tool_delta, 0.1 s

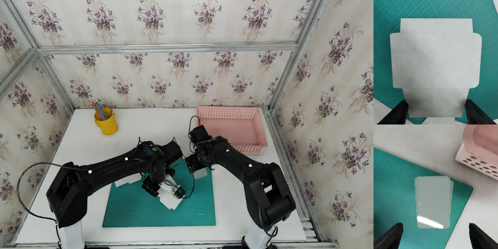R 55 803 453, -11 95 28, 93 0 37, 82. L -107 797 350, 1 100 2, -59 2 -81, 68. Camera 881, 0 76 64, 100 0 0

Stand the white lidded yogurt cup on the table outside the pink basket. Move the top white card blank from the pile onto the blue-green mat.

R503500499500501500499 L501504506497501501497
